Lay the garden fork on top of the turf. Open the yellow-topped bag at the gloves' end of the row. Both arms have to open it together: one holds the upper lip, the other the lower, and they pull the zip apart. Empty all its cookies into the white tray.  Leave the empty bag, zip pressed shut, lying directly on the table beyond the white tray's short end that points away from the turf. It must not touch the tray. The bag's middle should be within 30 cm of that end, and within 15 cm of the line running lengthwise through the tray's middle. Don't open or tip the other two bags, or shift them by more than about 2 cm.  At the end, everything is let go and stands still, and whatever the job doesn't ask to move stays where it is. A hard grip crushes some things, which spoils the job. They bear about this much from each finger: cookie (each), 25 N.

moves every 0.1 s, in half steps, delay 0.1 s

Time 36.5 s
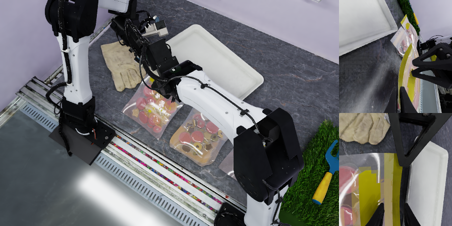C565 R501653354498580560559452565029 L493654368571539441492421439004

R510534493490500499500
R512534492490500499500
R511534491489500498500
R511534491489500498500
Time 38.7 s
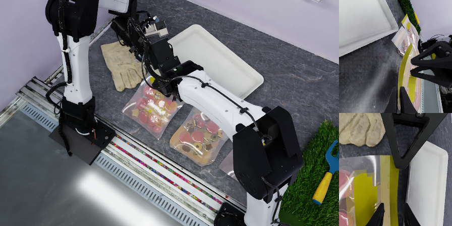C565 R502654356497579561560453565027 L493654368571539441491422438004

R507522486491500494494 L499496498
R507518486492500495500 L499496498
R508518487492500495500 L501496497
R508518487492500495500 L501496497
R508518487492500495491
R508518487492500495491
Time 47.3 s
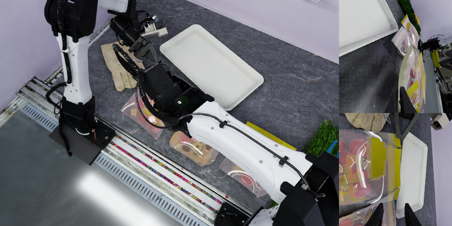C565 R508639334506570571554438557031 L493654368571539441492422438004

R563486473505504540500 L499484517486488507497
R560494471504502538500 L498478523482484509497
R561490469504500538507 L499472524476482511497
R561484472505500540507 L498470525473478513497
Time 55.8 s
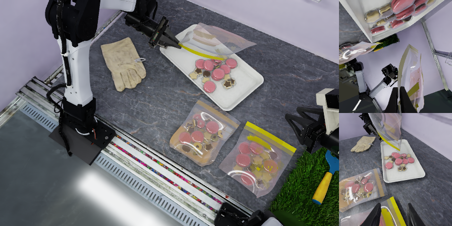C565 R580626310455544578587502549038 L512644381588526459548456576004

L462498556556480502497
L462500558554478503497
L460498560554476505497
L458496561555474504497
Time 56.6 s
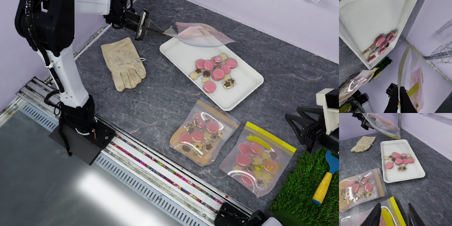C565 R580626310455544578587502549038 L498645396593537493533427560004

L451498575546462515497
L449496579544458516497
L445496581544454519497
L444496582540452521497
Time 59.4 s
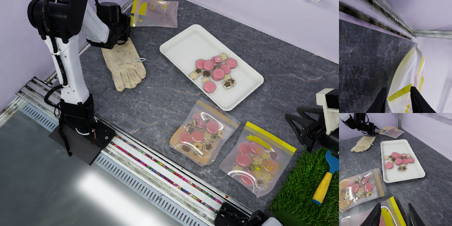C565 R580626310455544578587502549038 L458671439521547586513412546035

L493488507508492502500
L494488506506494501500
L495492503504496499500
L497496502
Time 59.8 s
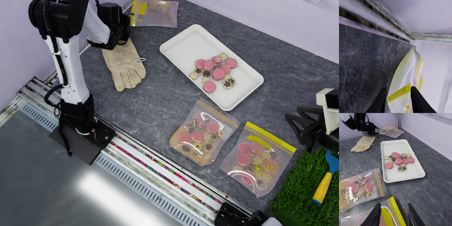C565 R580626310455544578587502549038 L457670439517545587512411544035

L496488483
L495480467
L493464457497498502500
L495438463499498506500
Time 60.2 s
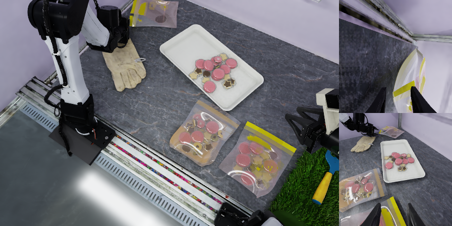C565 R580626310455544578587502549038 L456672436516547587512412546035

L497412478493494514487
L495412484482490524487
L502432499471486533484
L505448511467486538491
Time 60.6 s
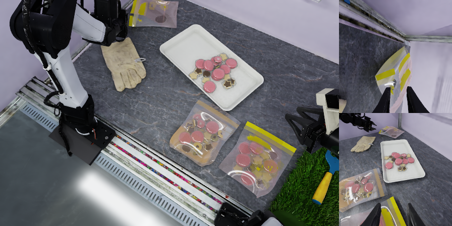C565 R580626310455544578587502549038 L457657434511547587514412546021

L514488525463486538491
L517522530461486540495
L520546537462486537495
L517552530464488533500
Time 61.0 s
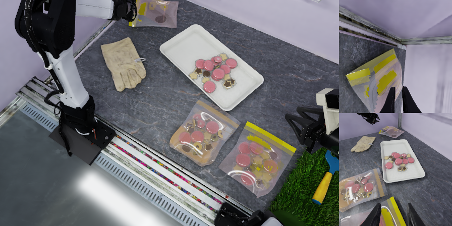C565 R580626310455544578587502549038 L463649442499555583523419554009

L511538524471488529500
L498518511480490520500
L497512509483492518494
L497510507484492515494
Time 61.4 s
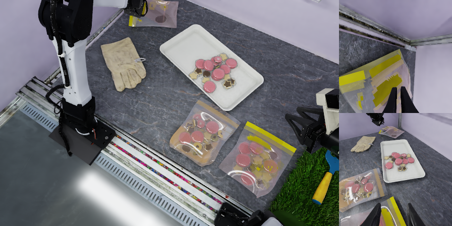C565 R580626310455544578587502549038 L467654448489563577529428563003

L502510511485494514500
L504510507486494512500
L502510503488496510500
L501508504488496510500
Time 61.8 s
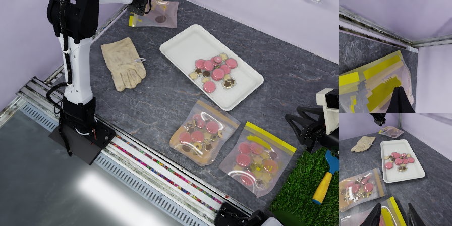C565 R580626310455544578587502549038 L469655451484565574531432566000

L499508506488496510500
L501508504489496509500
L498506501489496509500
L495506496491498508500
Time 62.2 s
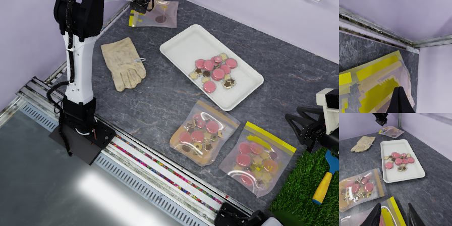C565 R580626310455544578587502549038 L470656454482566573532434568000

L493504493492498505500
L492502491492498505500
L493502493492498505500
L493500493493498504500
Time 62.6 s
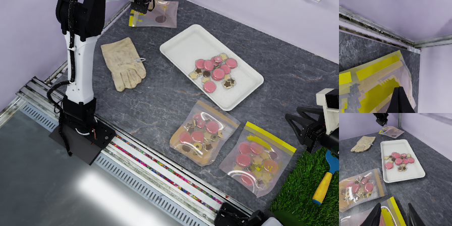C565 R580626310455544578587502549038 L470657454481567572532435569000

L494500494495498503500
L494504494
L496502498
hold
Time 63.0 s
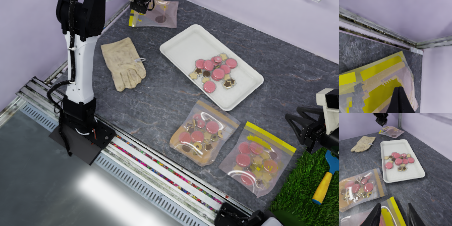C565 R580626310455544578587502549038 L470657453479568570533438571000

hold
hold
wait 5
L509516506500508500500
L518534512500514500500
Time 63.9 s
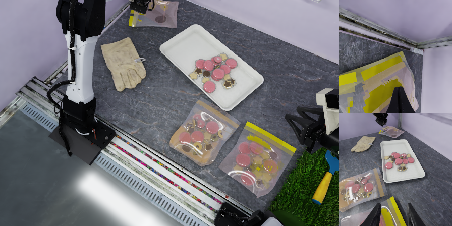C565 R580626310455544578587502549038 L470657453479568570533438571000

L519546511500514500500
L516554506498514501500
L512556500498512501500
L509552499500510500500
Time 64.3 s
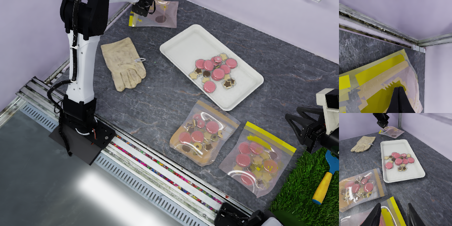C565 R580626310455544578587502549038 L471662455481568571535437570000

L509548499499508498500
L508548497497508499500
L507538496497508499500
L506528494497508499500
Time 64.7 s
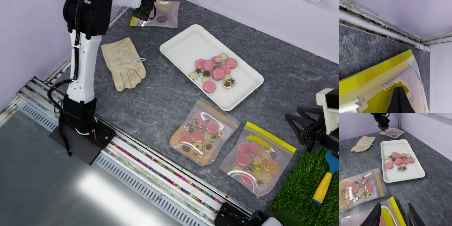C565 R580626310455544578587502549038 L471668455481567572535437569000

L506520494497506499500
L506516494497506499500
L506516494496506501500
L505516492496506501500
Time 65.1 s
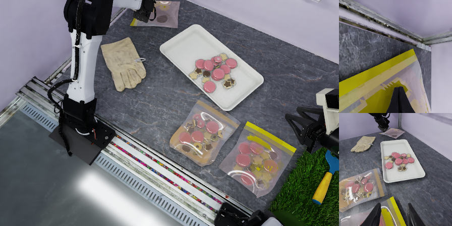C565 R580626310455544578587502549038 L472669455482567572535436569000

L503496493496506501500
L503474493
L505440482498504501514
L508408468497504499509
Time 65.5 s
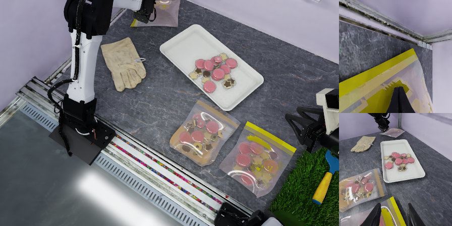C565 R580626310455544578587502549038 L472670455483568571537437569001

L512378452499502498521
L517360439502502499513
L521354429505500497525
L516360422503498498517
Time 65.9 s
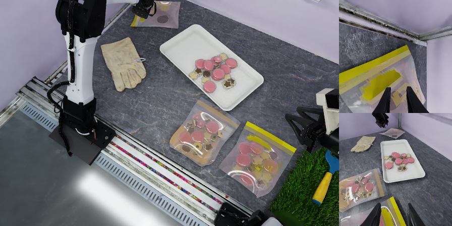C565 R580626310455544578587502549038 L474657449484569570539439569027

L502402441502494499510
L490440463501492502500
L486466483501492502500
L487472492503492501500
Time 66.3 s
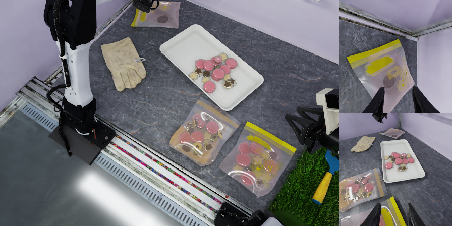C565 R580626310455544578587502549038 L477646441486569571540439568040

L490470495504492499500
L491468497506494498500
L492466498506496498500
L496468501506496498500
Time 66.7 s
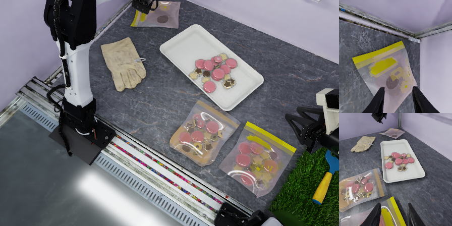C565 R580626310455544578587502549038 L476646440483570569539440570040

L498472501505498497500
L501484502
hold
L500506500
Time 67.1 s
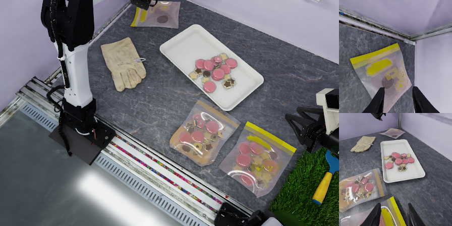C565 R580626310455544578587502549038 L475642440483568571537437568040

L500506500
L500506500
L502506499
L502506499
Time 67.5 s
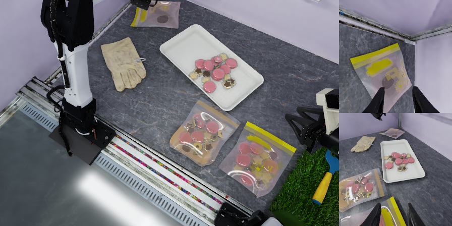C565 R580626310455544578587502549038 L475642440483568571537437568040

L502506499
L502506499
L502506499
L500506500
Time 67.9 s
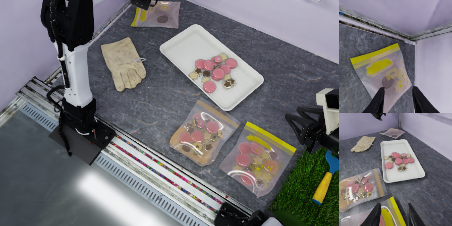C565 R580626310455544578587502549038 L475642440483568571537437568040

L500506500
L502504499
L502506499
L502504499
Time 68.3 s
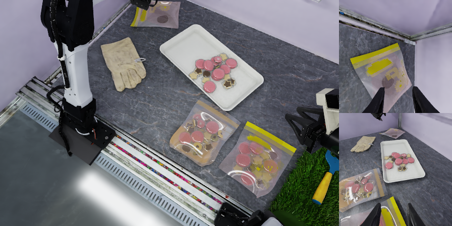C565 R580626310455544578587502549038 L475642440483568571537437568040

L500504500
L500504500
hold
L500504500
done
